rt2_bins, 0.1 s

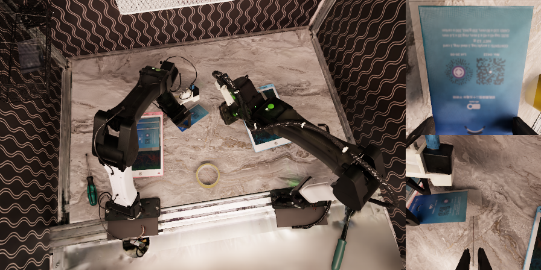R 312 -44 166, 46 41 -79, 50 -85 -16, 10. L 309 104 78, -28 -34 -90, -73 -53 43, 75. Camera -25 36 918, 31 -1 -95, -7 -100 -2

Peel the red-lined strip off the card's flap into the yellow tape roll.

0 122 130 129 127 128 129 246 128 128 128 128 127 128 84
